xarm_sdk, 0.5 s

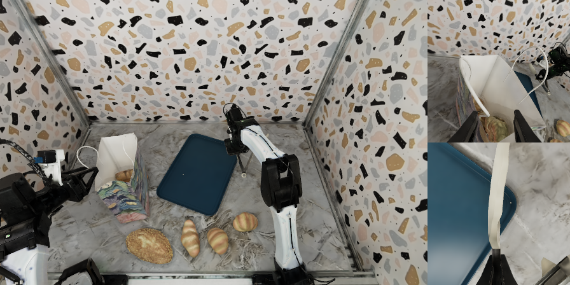R 493 -179 96, 35 -3 -94, 21 -97 11, 8. L 241 289 312, 88 -39 -27, -29 -89 33, 38. Camera -137 -64 879, 65 -2 -76, -1 -100 1
right.set_servo_cartesian([492.8, -179.0, 96.2, 173.6, -19.5, 14.4])
right.set_gripper_position(72)
left.set_servo_cartesian([241.0, 289.3, 312.0, 128.7, -64.6, 30.1])
left.set_gripper_position(351)

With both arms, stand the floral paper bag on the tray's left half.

right.set_servo_cartesian([477.5, -72.6, 72.6, 172.7, -18.4, -7.5])
right.set_gripper_position(0)
left.set_servo_cartesian([252.5, 294.4, 314.4, 127.8, -65.0, 33.1])
left.set_gripper_position(138)
